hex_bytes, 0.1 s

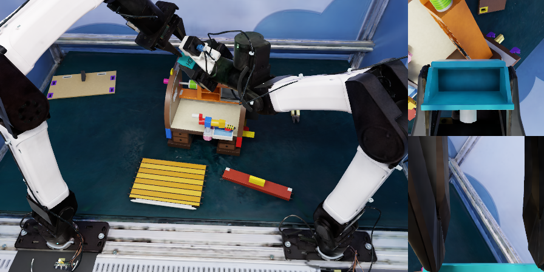R -34 424 652, -76 8 65, 48 -59 64, 56. L -55 376 624, 55 78 29, 49 -59 64, 31. Camera 686, 0 74 68, 100 0 0

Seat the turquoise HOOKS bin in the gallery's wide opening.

800800800800800800D7B8017FF811800800800AD1
